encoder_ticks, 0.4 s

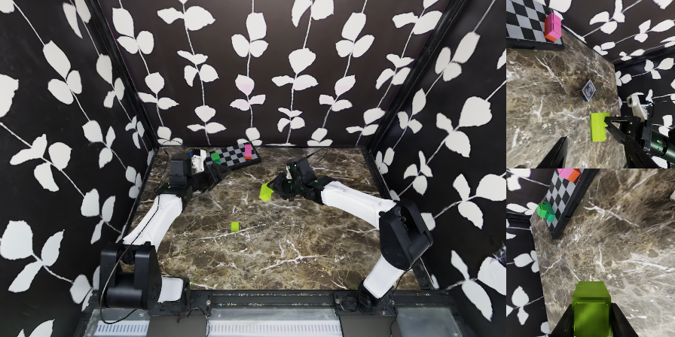R joints 36 99 70 -15 -11 62, 375 -8 154, 47 55 -69, -22 -69 -69, 31. L joints -4 77 53 -8 39 -41, 376 175 234, 61 -67 -41, -7 -57 82, 54. Camera -136 81 884, 64 -1 -77, 0 -100 2
2453,3177,2844,1872,1923,2759,31,2004,2928,2653,1952,2491,1577,54

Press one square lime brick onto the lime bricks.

2524,3327,3053,1615,2155,2759,17,2010,2909,2624,1949,2372,1626,54
